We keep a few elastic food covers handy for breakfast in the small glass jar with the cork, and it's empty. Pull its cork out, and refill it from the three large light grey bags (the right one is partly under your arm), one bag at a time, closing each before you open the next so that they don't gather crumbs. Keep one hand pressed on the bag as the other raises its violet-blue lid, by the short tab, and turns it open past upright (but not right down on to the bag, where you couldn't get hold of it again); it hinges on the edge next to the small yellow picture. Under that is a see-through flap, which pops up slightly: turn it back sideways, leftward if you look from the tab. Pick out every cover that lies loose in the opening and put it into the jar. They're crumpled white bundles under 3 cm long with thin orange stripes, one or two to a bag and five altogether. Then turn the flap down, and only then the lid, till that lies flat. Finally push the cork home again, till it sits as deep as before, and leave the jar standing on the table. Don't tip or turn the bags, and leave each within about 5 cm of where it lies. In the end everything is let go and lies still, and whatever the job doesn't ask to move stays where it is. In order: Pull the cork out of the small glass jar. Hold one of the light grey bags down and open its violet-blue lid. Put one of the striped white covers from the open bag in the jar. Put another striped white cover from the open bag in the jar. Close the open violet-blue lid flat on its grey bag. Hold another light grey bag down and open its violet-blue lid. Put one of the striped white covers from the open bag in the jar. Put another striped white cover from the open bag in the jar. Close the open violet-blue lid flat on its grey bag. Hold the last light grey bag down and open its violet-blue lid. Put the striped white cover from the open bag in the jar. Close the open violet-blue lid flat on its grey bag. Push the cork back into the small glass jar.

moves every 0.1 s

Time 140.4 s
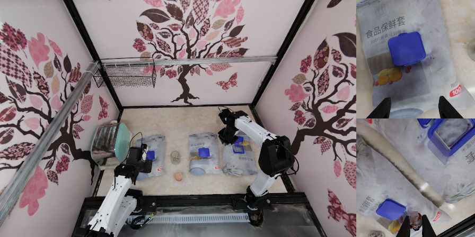C550 R567702361497600497563500423015 L450708336507587549599500485060

R423484486504504502500
R423487488504504502500
R423490488503504501500
R424490487503504501500
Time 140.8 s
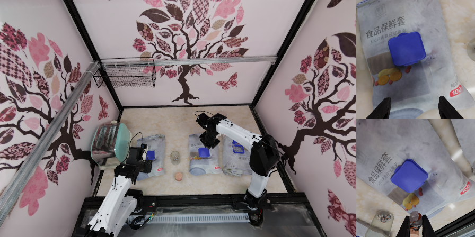C550 R539701356496600499566502425015 L450708336507587549599500485060

R425490488503504500500
R426490488503503500500
R426490488503503500500
R426494491504502502500
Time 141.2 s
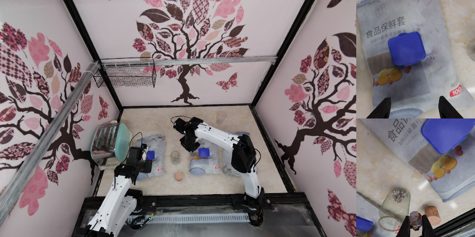C550 R514701352494600500568504427015 L450708336507587549599500485060

R425497494506500503500
R450503496505501501500
R474507497503501499500
R498502500502503497500
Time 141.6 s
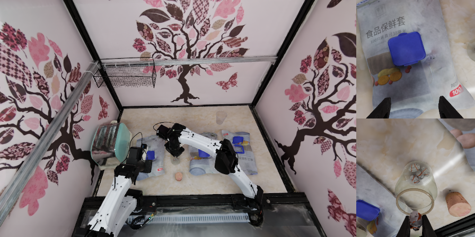C550 R492707347492600501571506429015 L450708336507587549599500485060

R504494506503503498500
R504489508504503500500
R503488508504502500500
R504489508504502500500
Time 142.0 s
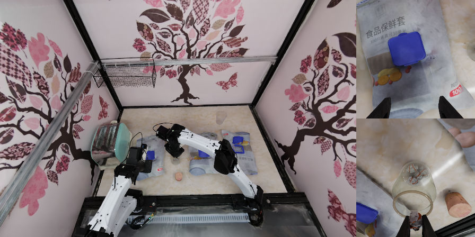C550 R492707347493600500570505429015 L450708336507587549599500485060

R504489508504502500500
R503490507504501500500
R503491505503501500500
R501492503
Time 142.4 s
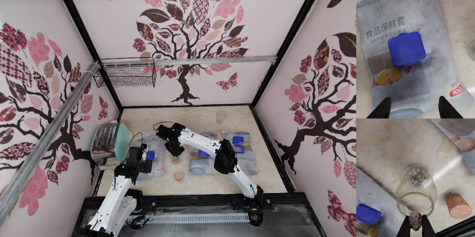C550 R493706349493600503569507428015 L450708336507587549599500485060

R501494501
R500496500
R500496500
R500496500
R500496500
R500497500
R499496499
R499497499
R499497499
R499497499
R500497499
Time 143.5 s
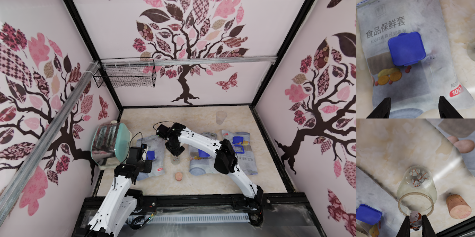C550 R493705349494600504569507428015 L450708336507587549599500485060

R500498500
R500499499
hold
R500503499
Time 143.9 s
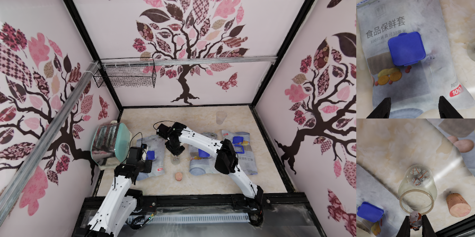C550 R493704349493600504569508428015 L450708336507587549599500485060

R500503499
R500503499
R499507502
R498510505500500501500
R499512504
R501512503
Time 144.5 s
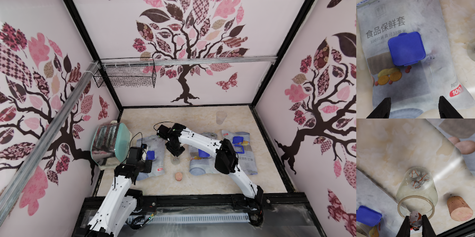C550 R493707349493600504569507428015 L450708336507587549599500485060

R500506502
R497499502
R496495502501500502514
R497496502500500501506
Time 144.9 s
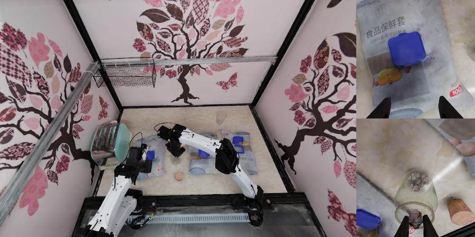C550 R494709350493600504568507427021 L450708336507587549599500485060

R498497501
R498497501
hold
hold
